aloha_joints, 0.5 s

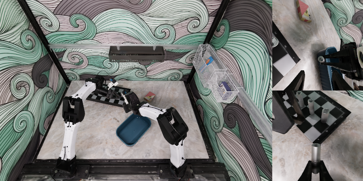R joints 37 112 73 -7 3 4, 417 -2 104, 60 37 -71, 52 -85 -1, 14. L joints -11 142 125 -66 63 22, 460 63 137, -11 -88 -46, -55 -33 77, 49. Camera -131 -64 909, 65 -1 -76, 0 -100 1
[-0.186, 2.473, 2.180, -1.158, 1.097, 0.381, 0.53, 0.646, 1.947, 1.280, -0.130, 0.060, 0.078, 0.16]

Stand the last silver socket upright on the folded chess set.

[-0.230, 2.455, 2.109, -1.045, 1.144, 0.272, 0.54, 0.649, 1.936, 1.285, -0.068, 0.059, 0.072, 0.00]
